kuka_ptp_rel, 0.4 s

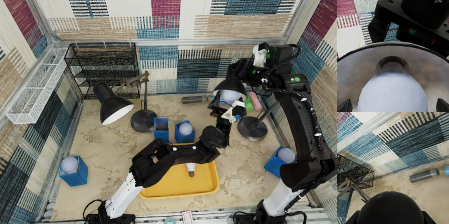R joints 9 96 120 -49 -17 33, 456 -193 418, 80 41 -44, 8 -80 -60, 59. L joints -62 129 96 72 -38 44, 368 -163 360, 84 -26 49, -14 -96 -26, 86. Camera -163 71 886, 65 0 -76, 1 -100 0

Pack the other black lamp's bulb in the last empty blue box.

R: GRIP(39.6)
L: PTP_REL {A1 0.12, A2 0.20, A3 0.52, A4 -0.47, A5 0.09, A6 -0.08}
